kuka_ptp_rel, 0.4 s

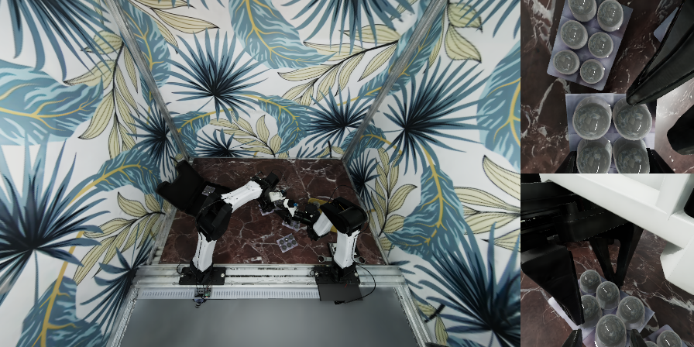R joints 25 114 22 82 -38 -7, 300 -50 81, 44 89 -16, 90 -44 -1, 34. L joints -41 116 92 -53 6 28, 316 2 79, 7 -22 -97, -94 -33 1, 50. Camera -103 63 900, 62 -2 -78, -1 -100 2

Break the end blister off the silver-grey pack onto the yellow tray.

R: PTP_REL {A1 1.37, A2 2.13, A3 2.05, A4 0.30, A5 1.32, A6 0.32}
L: GRIP(46.6)
